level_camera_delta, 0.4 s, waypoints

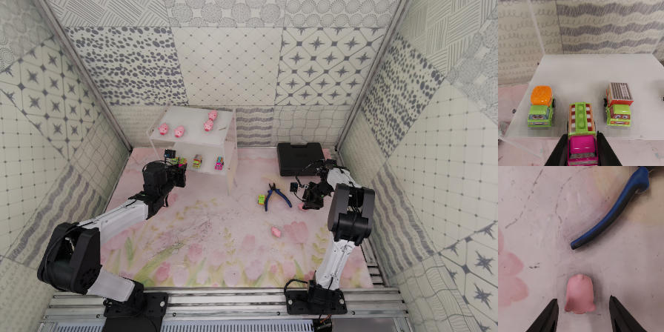R 254 855 494, -33 94 8, 19 -2 98, 50. L -273 702 567, 16 36 92, 98 1 -18, 28. Camera 903, 0 77 63, 100 -1 0

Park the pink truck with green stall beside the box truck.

R495535496498501500501 L508510542504502498489
